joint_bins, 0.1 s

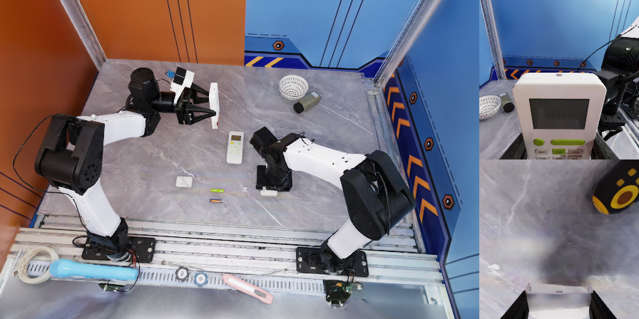R joints 40 92 55 -49 -2 38, 209 -124 37, 4 6 -100, 2 -100 -6, 53. L joints -13 102 57 46 78 -3, 353 59 246, 0 -100 0, -100 0 4, 54. Camera -162 -40 842, 50 2 -86, 6 -100 1

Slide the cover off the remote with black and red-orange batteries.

128 130 128 129 128 130 120 128 128 128 128 128 128 35
